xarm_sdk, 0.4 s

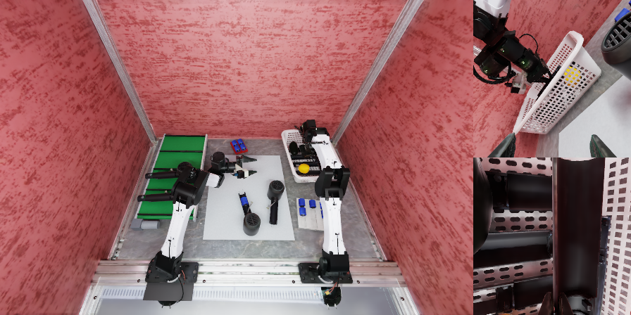R 563 -358 81, 28 -33 -90, 7 -93 36, 2. L 447 -35 123, 6 -100 2, -55 -5 -83, 56. Camera -119 57 893, 63 0 -78, 0 -100 1
right.set_servo_cartesian([563.1, -357.7, 81.4, 158.2, -13.6, 9.9])
right.set_gripper_position(23)
left.set_servo_cartesian([447.4, -35.3, 123.4, -88.4, -33.8, -177.2])
left.set_gripper_position(528)

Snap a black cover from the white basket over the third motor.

right.set_servo_cartesian([563.3, -356.4, 83.5, 157.8, -13.7, 10.3])
right.set_gripper_position(0)
left.set_servo_cartesian([447.4, -35.3, 123.4, -88.4, -33.9, -177.2])
left.set_gripper_position(527)
